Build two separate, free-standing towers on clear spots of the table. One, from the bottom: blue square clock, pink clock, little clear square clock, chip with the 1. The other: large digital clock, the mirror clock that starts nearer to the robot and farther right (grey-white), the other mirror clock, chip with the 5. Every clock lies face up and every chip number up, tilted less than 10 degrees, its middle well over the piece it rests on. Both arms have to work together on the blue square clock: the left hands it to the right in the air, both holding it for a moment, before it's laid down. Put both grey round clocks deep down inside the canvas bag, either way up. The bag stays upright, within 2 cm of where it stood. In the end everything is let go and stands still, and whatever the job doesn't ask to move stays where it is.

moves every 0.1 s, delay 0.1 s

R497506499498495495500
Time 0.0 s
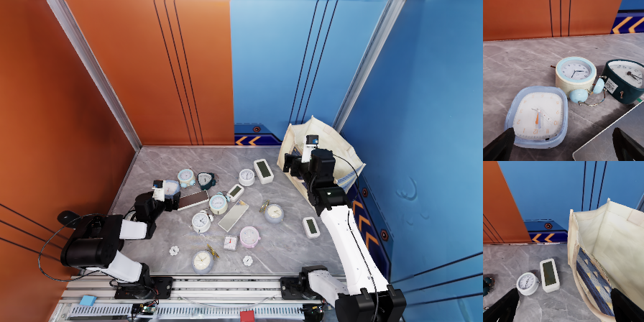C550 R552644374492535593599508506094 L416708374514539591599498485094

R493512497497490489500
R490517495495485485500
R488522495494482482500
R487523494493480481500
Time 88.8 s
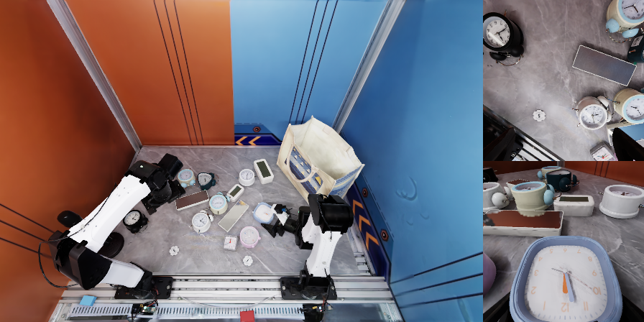C550 R527725349420534550554503584093 L426679343482596520576501565094

R500470501
R500455502
R500454499
R498470491492501498500
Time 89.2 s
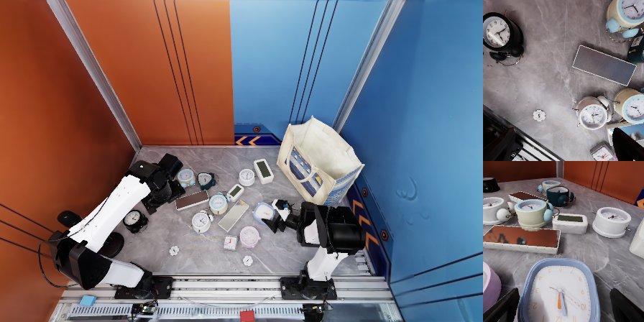C550 R527712351420530552554496584093 L426679343482596520576501565094

R496483484487502496500
R491497475483504490500
R488502470481506486500
R486508465480507482500
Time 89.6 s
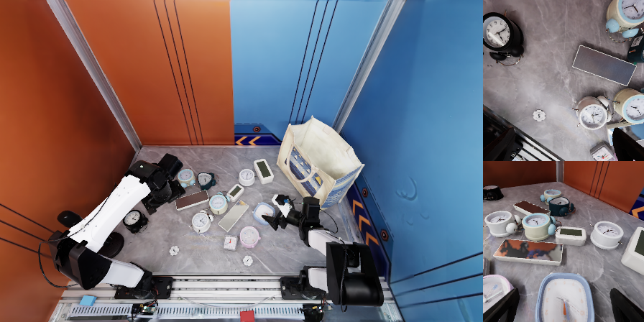C550 R525701348422535552554496584093 L426679343482596520576501565094

R489514464478510479500
R491522463475513477500
R494525463475515476500
R499526467477516477500
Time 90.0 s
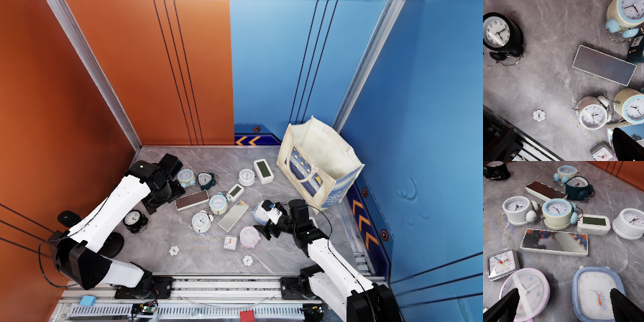C550 R517700337428552546553498585093 L426679343482596520576501565094

R504523474481516479500
R506518482485516482500
R507511491491514487500
R505507494493512490500
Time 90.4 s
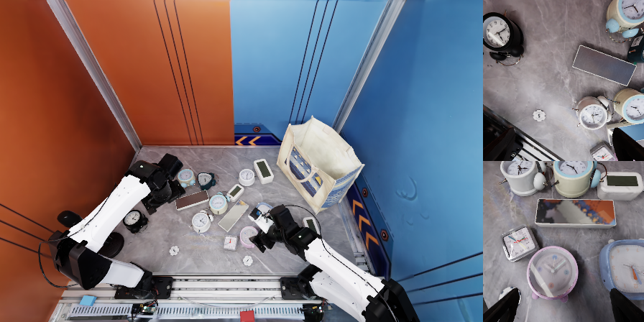C550 R514708324446576536559503581093 L426679343482596520576501565094

R504503495495510492500
R500501495496507493500
R499500496497506495500
R499500497498506495500
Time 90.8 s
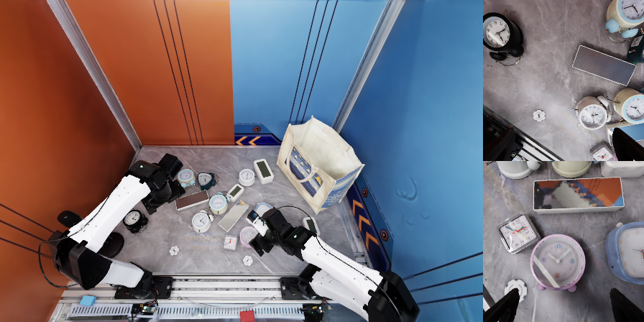C550 R514710321455583533564504577093 L426679343482596520576501565094

R498500497498506495500
R497498497498505496500
R497498498499505496500
R499497501500504498500
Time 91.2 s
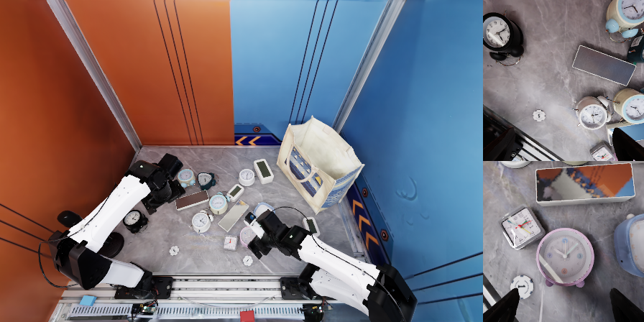C550 R513711319458586531565504576093 L426679343482596520576501565094

R499497503501504498500
R500496504502503499500
R499495505502503499500
R498495504502502500500
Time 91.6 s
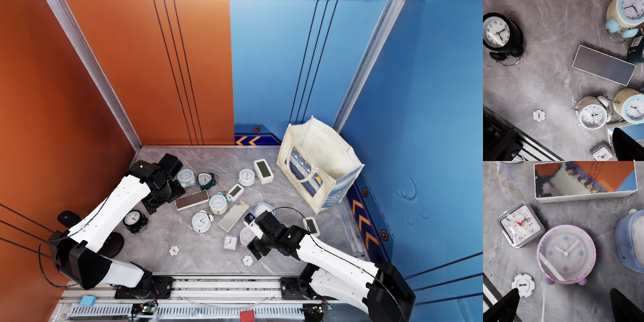C550 R513712318461587530566504575093 L426679343482596520576501565094

R498495504503502500500
R498496504
R499497503
R499497503
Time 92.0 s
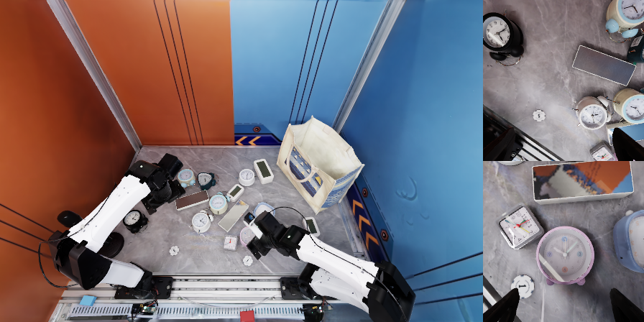C550 R513711318462587531567503574093 L426679343482596520576501565094

R499498502
hold
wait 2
R493511504
R488521509
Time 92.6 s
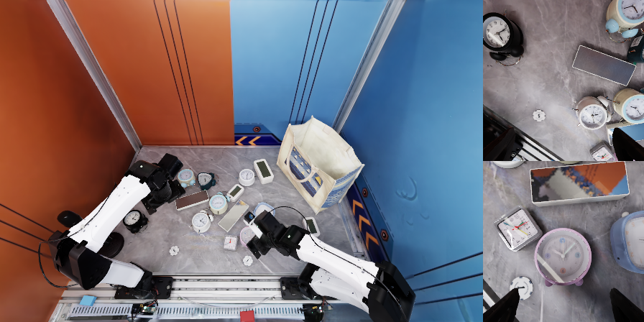C550 R513711319462587533568502573093 L426679343482596520576501565094

R490521507
R492525507
R493522506
R493522506
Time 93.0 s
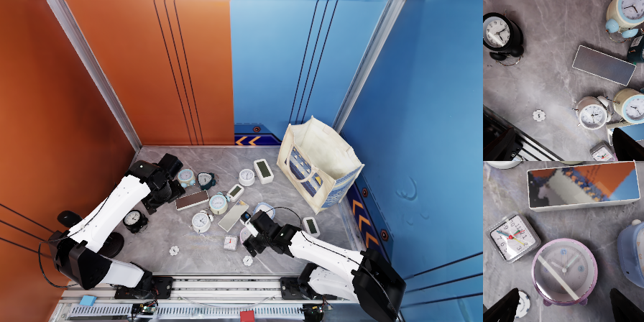C550 R509716322462587533568502574093 L426679343482596520576501565094

R495521504
R496517504
R497516503
R499516501
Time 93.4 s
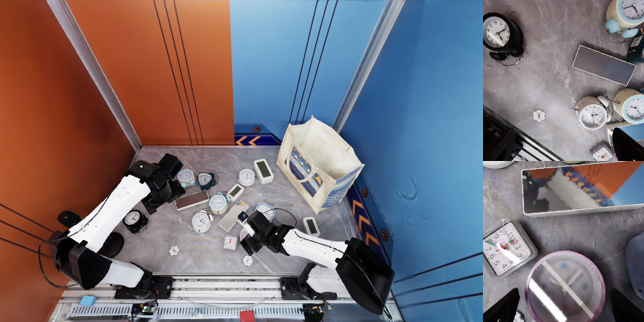C550 R507720324461586533568502574093 L426679343482596520576501565094

R500515500
R501515500
R502516499
R503516498
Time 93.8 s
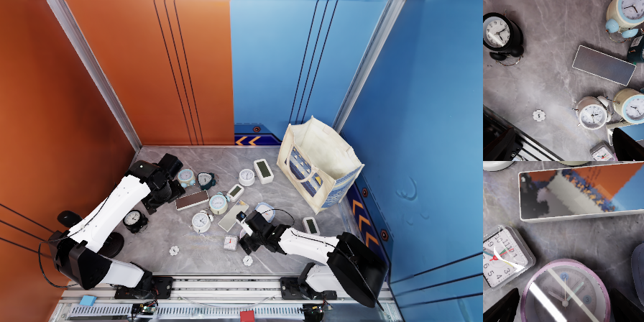C550 R505723326461586534568502574093 L426679343482596520576501565094

R504514497
R505511497
R506509496
R507509495
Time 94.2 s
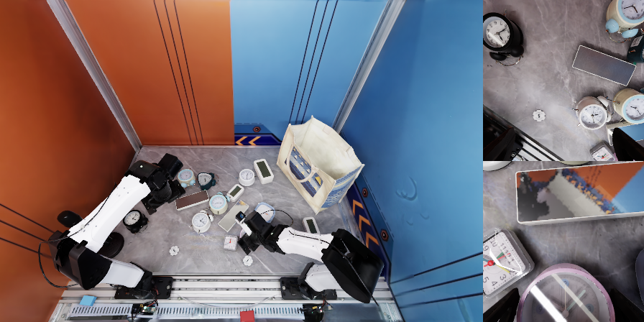C550 R504724326460585534568502574093 L426679343482596520576501565094

R507509494
R507510494498500498500
R506508495498500498460
R504505497498500499460
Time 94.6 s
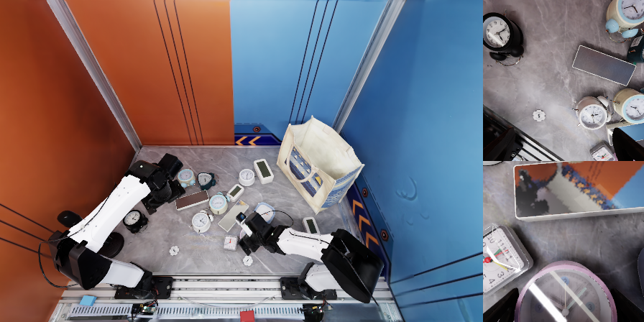C550 R505725326461586534568502574093 L426679343482596520576501565094

R502502499499500500460
R502502499499500500460
R501502499499500500460
R501502498
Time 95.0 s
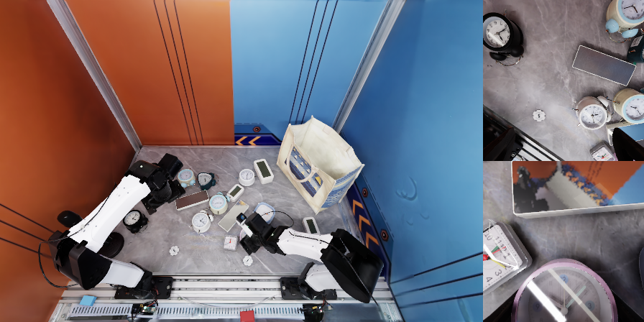C550 R505726325461586533568502573082 L426679343482596520576501565094

R501502498
R501502498
R501502498
R501502498
R501502498
R501502498
R501502498
R501502498
R501502498
R501502498
R501502498
R501502498
R501488498
R501475498
R501455498
R497436502
R503431517502499502490
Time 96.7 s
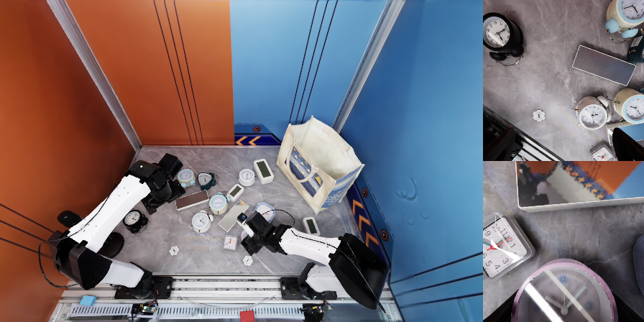C550 R507723324463588531568502574082 L426679343482596520576501565094

R514439525501498500490
R526463531500497498490
R526479530499495497490
R522488529500492498490
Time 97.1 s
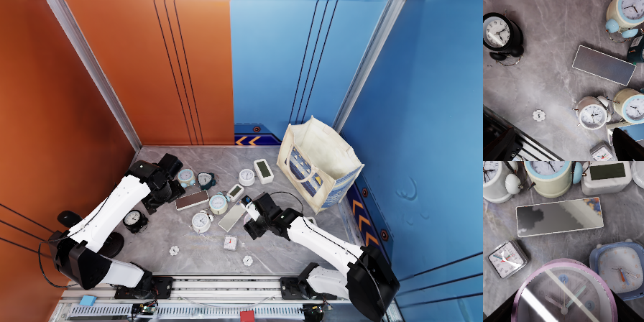C550 R511705334462586534570502571082 L426679343482596520576501565094

R518489532501491500490
R515485536503491502490
R513483538504491503490
R509492534505491503490
